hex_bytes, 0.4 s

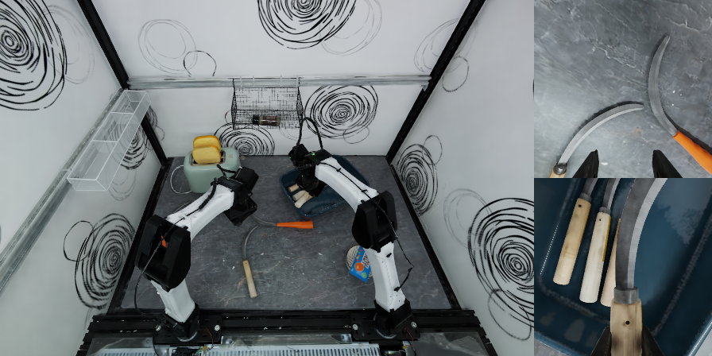R 174 755 578, 18 93 31, 77 6 -64, 21. L -86 766 461, 5 97 23, 72 -20 66, 40. Camera 883, 0 76 65, 100 0 0

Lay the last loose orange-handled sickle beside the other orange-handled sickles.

9E583B8B179080E940FFF6B09F380A8287926418A3
